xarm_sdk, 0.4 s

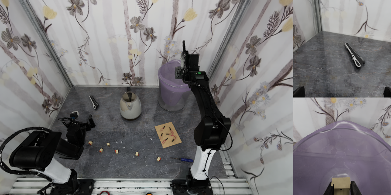R 560 -269 336, 85 5 -53, 7 -100 2, 21. L 357 335 111, 95 25 -20, 26 -96 6, 96. Camera -114 -52 864, 65 -2 -76, 0 -100 2
right.set_servo_cartesian([559.8, -269.4, 336.0, 177.9, -58.0, 5.6])
right.set_gripper_position(182)
left.set_servo_cartesian([357.2, 335.3, 111.4, 164.1, -77.9, 30.9])
left.set_gripper_position(846)

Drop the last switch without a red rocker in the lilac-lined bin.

right.set_servo_cartesian([556.5, -270.4, 339.9, 177.6, -58.3, 5.7])
right.set_gripper_position(0)
left.set_servo_cartesian([357.3, 335.4, 111.7, 164.0, -77.9, 31.0])
